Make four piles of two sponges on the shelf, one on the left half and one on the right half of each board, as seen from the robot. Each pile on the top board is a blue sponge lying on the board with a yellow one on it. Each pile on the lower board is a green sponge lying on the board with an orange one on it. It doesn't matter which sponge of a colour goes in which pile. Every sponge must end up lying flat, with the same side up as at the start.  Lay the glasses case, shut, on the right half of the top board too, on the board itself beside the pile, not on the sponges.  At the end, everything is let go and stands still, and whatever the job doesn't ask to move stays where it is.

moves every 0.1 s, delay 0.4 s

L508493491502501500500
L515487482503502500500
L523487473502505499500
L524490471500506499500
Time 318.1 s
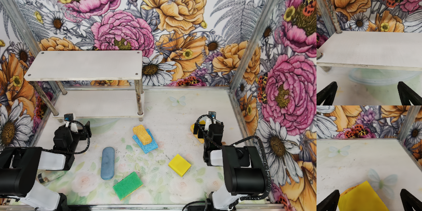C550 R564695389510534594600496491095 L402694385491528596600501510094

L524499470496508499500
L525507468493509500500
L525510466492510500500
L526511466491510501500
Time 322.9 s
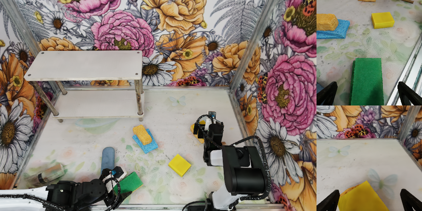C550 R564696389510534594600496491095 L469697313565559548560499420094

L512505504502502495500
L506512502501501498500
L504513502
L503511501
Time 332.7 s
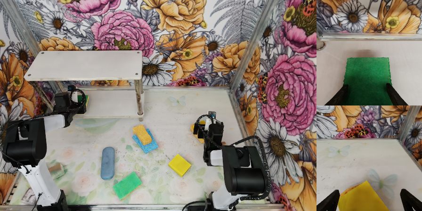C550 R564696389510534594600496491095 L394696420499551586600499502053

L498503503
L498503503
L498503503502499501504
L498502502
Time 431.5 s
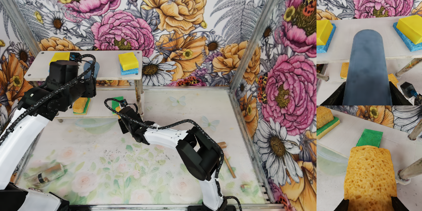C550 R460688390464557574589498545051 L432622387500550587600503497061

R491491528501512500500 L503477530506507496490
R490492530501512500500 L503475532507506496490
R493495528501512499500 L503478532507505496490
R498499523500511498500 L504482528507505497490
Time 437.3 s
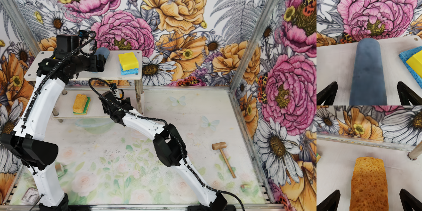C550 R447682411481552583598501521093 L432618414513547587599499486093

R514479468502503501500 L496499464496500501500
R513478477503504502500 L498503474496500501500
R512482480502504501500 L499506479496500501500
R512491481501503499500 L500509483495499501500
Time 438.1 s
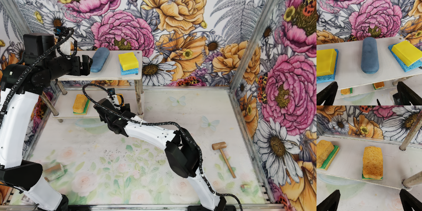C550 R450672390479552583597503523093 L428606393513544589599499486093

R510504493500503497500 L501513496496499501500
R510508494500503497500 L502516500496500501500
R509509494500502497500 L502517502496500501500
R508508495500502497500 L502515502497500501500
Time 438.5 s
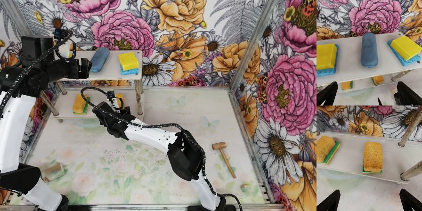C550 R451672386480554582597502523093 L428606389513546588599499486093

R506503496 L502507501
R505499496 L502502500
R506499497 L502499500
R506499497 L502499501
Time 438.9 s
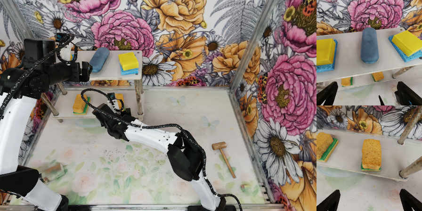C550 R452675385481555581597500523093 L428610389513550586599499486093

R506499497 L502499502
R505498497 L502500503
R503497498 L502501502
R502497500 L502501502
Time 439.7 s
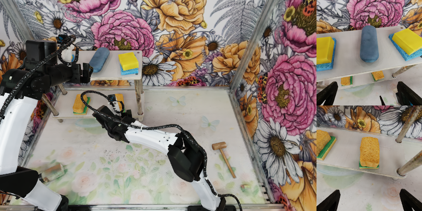C550 R453675384483555582598498521093 L428612389513550585599499485093

hold
hold
hold
hold
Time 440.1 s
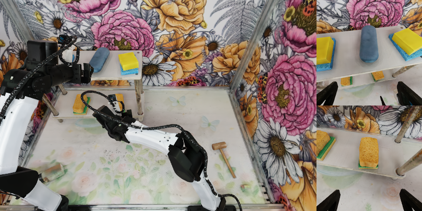C550 R453675384483555582598498521093 L428612389513550586599500486093

hold
hold
hold
hold
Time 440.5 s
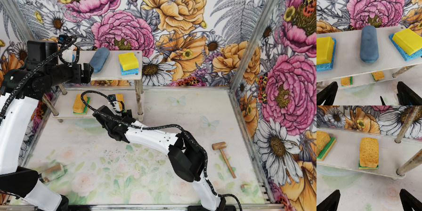C550 R453675384483554582598498521093 L428612389512550586599500486093

hold
hold
hold
hold
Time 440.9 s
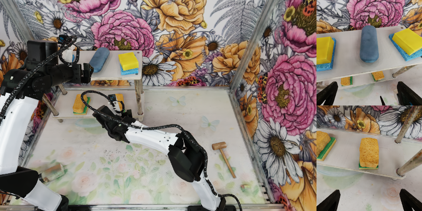C550 R453675384483554582598499521093 L428612389512550586599500486093

done
